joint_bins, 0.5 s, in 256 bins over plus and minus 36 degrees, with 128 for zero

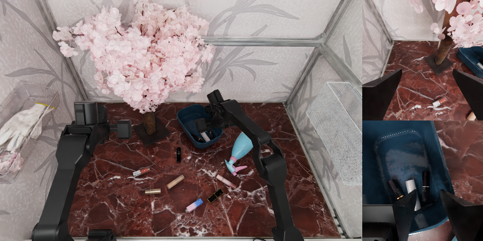R joints 22 137 123 -55 4 8, 514 -105 76, 37 8 -93, 24 -97 1, 40. L joints 0 69 75 -44 1 -1, 353 306 290, 78 0 -62, 1 -100 2, 86. Camera -113 56 874, 64 -1 -77, 0 -100 1

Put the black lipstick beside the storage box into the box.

128 119 135 111 127 199 115 128 128 128 128 128 128 255
